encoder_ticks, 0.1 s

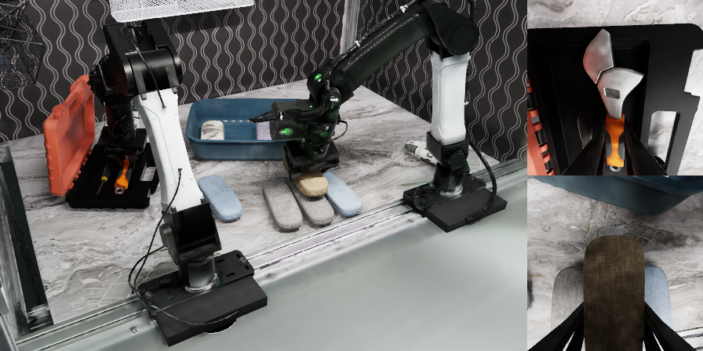R joints 72 102 65 -51 22 82, 159 -25 62, 36 -8 -93, -18 -98 2, 61. L joints 1 119 82 -40 3 29, 433 305 32, 22 -4 -97, -47 -88 -7, 23. Camera -608 517 667, 73 -41 -55, -48 -87 1
2867,3207,2786,1470,2299,2977,61,2054,3397,2982,1591,2079,2377,23

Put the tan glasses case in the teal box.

2863,3165,2858,1366,2298,2972,20,2066,3396,2974,1562,2064,2385,0
